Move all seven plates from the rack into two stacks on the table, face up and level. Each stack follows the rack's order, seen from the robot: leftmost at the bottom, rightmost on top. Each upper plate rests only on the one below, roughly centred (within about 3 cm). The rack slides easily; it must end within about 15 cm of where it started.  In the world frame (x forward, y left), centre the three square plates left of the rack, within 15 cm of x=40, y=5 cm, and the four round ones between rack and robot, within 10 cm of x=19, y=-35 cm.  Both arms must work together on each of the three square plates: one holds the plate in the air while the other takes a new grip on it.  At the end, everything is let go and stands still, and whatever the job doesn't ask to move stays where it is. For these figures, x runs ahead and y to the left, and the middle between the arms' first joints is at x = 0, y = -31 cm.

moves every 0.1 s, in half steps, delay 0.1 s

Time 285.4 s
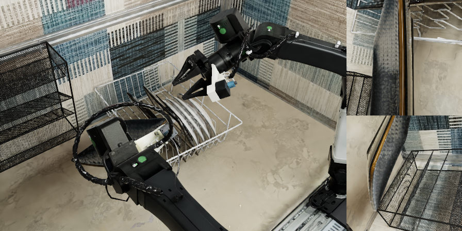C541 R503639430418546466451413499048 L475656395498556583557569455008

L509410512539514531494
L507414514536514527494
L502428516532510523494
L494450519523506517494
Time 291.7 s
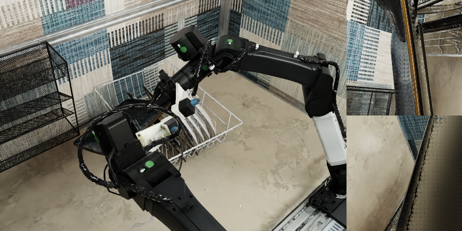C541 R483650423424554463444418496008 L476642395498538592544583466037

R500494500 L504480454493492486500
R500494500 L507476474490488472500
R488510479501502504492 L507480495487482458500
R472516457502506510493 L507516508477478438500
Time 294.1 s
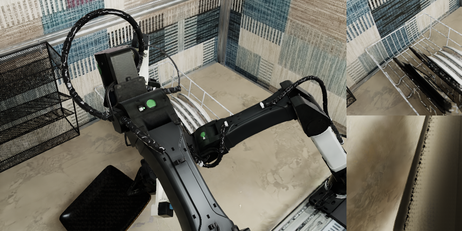C541 R470698394422559481446420474008 L479617408498541591599514495037

R446470498499516545493 L502592512465476445500
R446470498498516548493 L503604520465474438500
R446474498498514548493 L501614525464472436500
R449470500497514546493 L498632529463472435500
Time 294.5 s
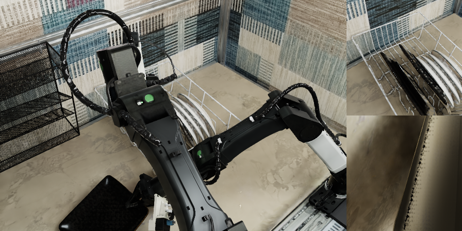C541 R468711392419557485449420470008 L480621412501544590599490504037

R451464501495514544493 L495644532465472434500
R461472504493514539493 L495650534466472436500
R466480506493514532493 L498646535468472437500
R473486508493512528493 L500642536471472438500
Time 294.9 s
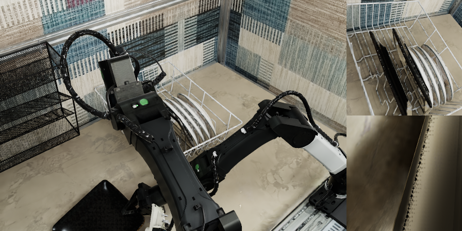C541 R465714391415550486456416469008 L480633417504548587593467514037

R477494508491512522493 L502640533471472438500
R482502509492512520493 L501640532471474438500
R484508510491512516493 L502636529472476442500
R489508510492512514493 L505618519475482454500
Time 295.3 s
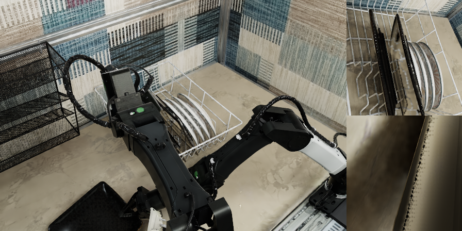C541 R463717391412545486461413469008 L479645424507550586579445525037

R493508511493512509493 L509606518474486463500
R493510511492512507493 L510594516475490473500
R495512510494512507493 L512596515475492477500
R496514512493512505493 L510602509473494478500
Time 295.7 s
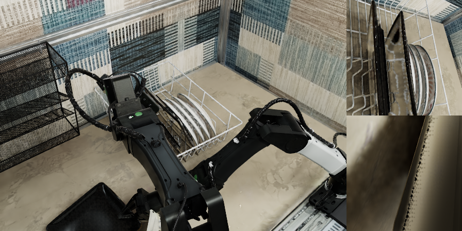C541 R462718391410542486464412470008 L480650429509548587569434529037

R498514511493512505493 L506602504472494481500
R498516513494512502493 L504598499470494483500
R498516513494512502493 L508596497471496485500
R500518513494510502493 L509596497469496486500
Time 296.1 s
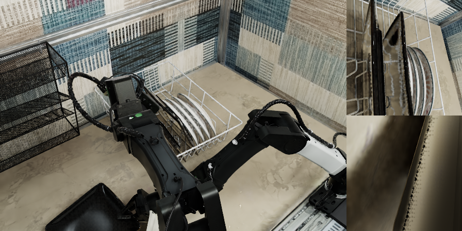C541 R462718390410540486465411471008 L480653433510547588565430530037

R500518513494510502493 L507600495469496486500
R500520513496510501493 L506600493467496486500
R500518513496510499493 L504596488468496488500
R500518513496510499493 L505592485469496490500
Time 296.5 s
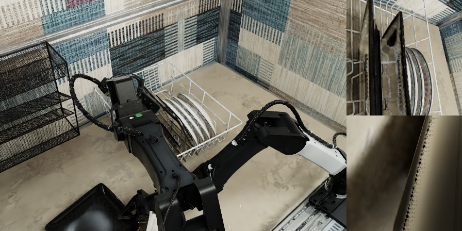C541 R462719390409540486465411471008 L480655435511547588564429530037

R500518513496510499493 L506588483469496490500
R500516513496510499493 L506590481469496490500
R502516512497510499493 L503590480469496490500
R503514509497508499493 L503590480467496491500
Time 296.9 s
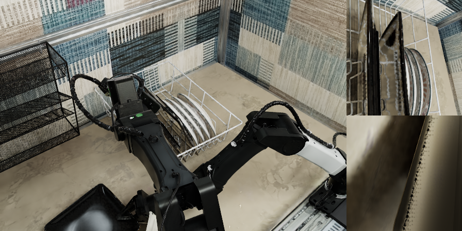C541 R461719390409539486466410473008 L481656435511547588563429531037

R504512511499508498493 L504580482469498492500
R502510510499506496493 L504560482476498494500
R502510510501506496493 L506540481482500496500
R501508508 L505522485489500498500
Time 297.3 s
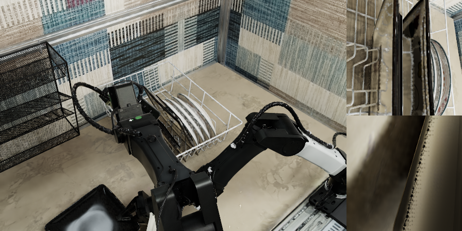C541 R462719390408538487466409474008 L481665434511555582560430539037

R502508506 L505510490493502498500
R502508506 L502502495
R502508506
R502508506 L501494502
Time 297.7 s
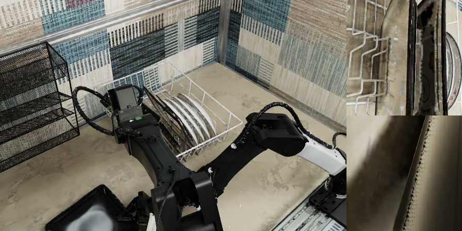C541 R462719390408538487466409474008 L481667432512559580560431542037

R502508506 L499492503
R502508506 L499492503
R502508506 L499492503
R502508506 L501492504
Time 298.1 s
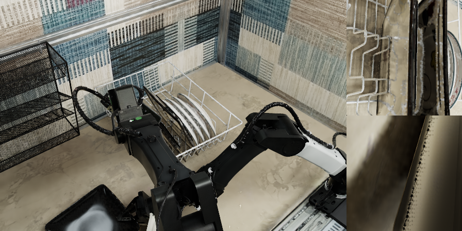C541 R462719390408538487466409474008 L481667432512559580560432541037

R501508504 L501492504
R501508504 L501492504
R501508504 L499492503
R501506504 L499492503
R501506504 L499494503
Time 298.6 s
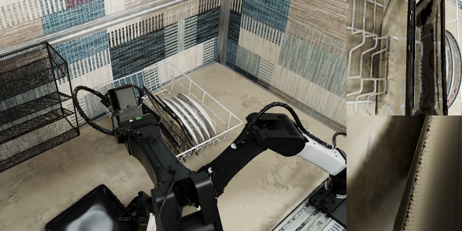C541 R462719390408538487466409475008 L481666432512558580560431541037

R501506504 L501496502
R501506504
R503508503
R503506503
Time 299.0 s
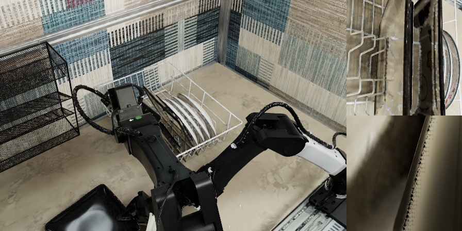C541 R462719390408538488466410475008 L481666432512558580560431540037

R503506501501500497515 L502514523503498501500
R503506501501500497515 L506530547
R513502500507498491512 L506540557503498503500
R514470486511492494500 L504542558
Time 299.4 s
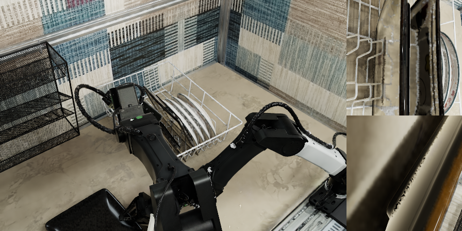C541 R463724393411545492459413473021 L483670437514558580561431539037

R542468487513492489500 L497526546505494502500
R571466489514492486500 L494512536505492502500
R586456486507490495500 L493506532505494502500
R587444483499488504500 L495508532503494501500
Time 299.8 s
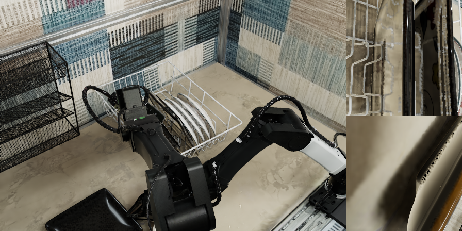C541 R472724397416554498449420469021 L484674443513557581562431538037

R559444474496488512500 L494508525503494501500
R548432470494486519500 L497510522502494499500
R539424467492486524500 L496512518
R541418468490486525500 L497512520
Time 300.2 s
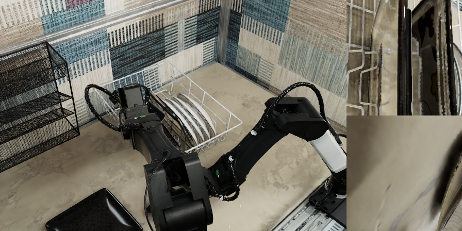C541 R485724399418558499446423468021 L484675446513556582562431538037

R519418465490486525500 L497510516
R508416463489486528500 L497506514
R507420461489488528500 L496504512
R514426463490488525500 L496504512
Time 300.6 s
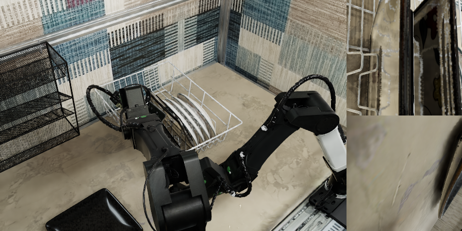C541 R491721400418557499447422468021 L484677448513556582561431538037

R510426462490488525500 L496506512
R504426464488488526500 L498508511
R502428465488488526500 L495506510
R504430464488488526500 L497506510
